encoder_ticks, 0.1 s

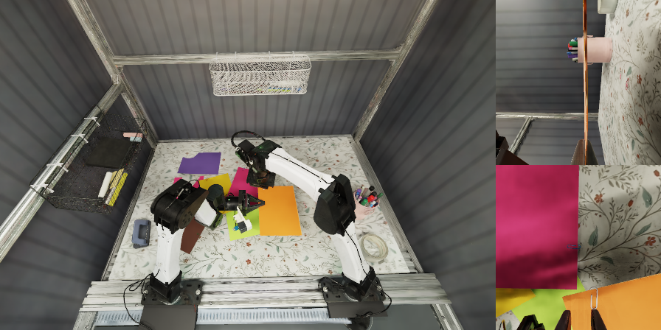R joints 42 127 120 -76 10 56, 356 -17 130, 19 -4 -98, -23 -97 0, 18. L joints -27 124 39 83 63 90, 287 -13 105, -1 -100 -1, -2 1 -100, 0. Camera -79 23 821, 62 2 -79, -1 -100 -3
2521,3496,3411,1181,2157,2680,18,1739,3455,2496,2994,2764,3070,0

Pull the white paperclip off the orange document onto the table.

2515,3473,3375,1196,2157,2678,17,1739,3455,2496,2994,2764,3070,0
